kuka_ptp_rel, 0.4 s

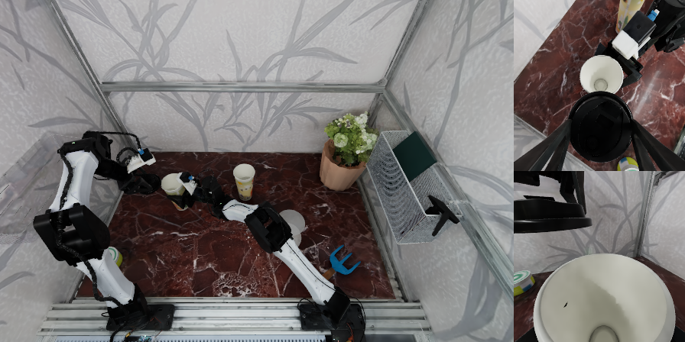R joints 46 157 117 37 -28 0, 431 266 121, 26 97 -3, 97 -26 -2, 79. L joints 17 109 109 -82 32 75, 390 335 229, 28 -46 -84, -86 -50 -1, 73. Camera -121 -62 894, 64 0 -77, 0 -100 0

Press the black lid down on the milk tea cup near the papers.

R: PTP_REL {A1 -0.05, A2 -0.05, A3 0.02, A4 0.25, A5 -0.11, A6 -0.10}
R: GRIP(78.1)
L: PTP_REL {A1 -0.35, A2 0.83, A3 1.03, A4 -0.07, A5 -0.35, A6 0.00}
L: GRIP(71.2)
